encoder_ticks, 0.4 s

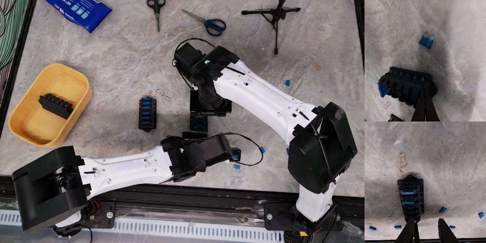R joints 43 113 93 -72 1 45, 271 -56 90, 0 -4 -100, -3 -100 4, 29. L joints -69 102 59 -26 -22 30, 195 -28 39, 47 -18 -86, -87 5 -48, 0. Camera -2 -5 845, 31 3 -95, 1 -100 -3
2536,3332,3103,1233,2063,2555,29,1267,3210,2722,1747,1803,2393,0

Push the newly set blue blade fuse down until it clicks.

2558,3402,3145,1252,2055,2587,28,1264,3249,2723,1754,1794,2393,0
